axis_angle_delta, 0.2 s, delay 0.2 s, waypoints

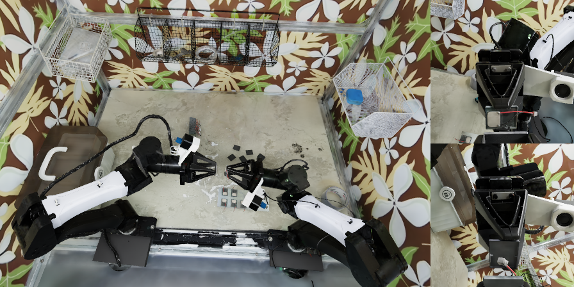R 136 -41 273, 0 99 16, 27 -16 95, 22. L 135 13 288, 3 -100 -5, -96 -4 27, 28. Camera -169 -16 926, 52 3 -85, 9 -100 2

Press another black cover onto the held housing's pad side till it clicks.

right position: -0.1 0.0 0.0; rotation: 0.04 -0.92 0.40 0.3; gripper: 0.8
left position: 0.2 -1.3 -0.1; rotation: -0.20 -0.19 0.96 1.0; gripper: 1.5
